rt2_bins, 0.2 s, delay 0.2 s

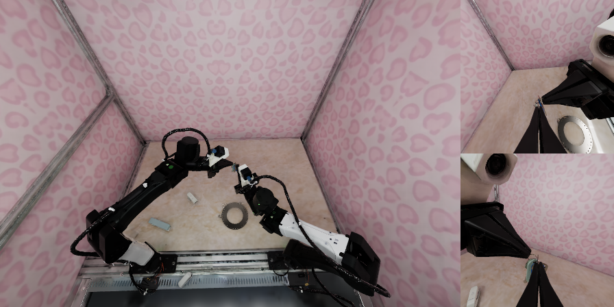R 291 -78 313, 91 39 12, 38 -92 13, 2. L 304 -43 328, 20 -93 -32, -97 -14 -20, 1. Camera -101 -45 888, 63 0 -77, -2 -100 -1

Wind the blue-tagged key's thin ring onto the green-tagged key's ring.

0 127 127 127 128 128 128 255 128 128 128 128 128 128 255
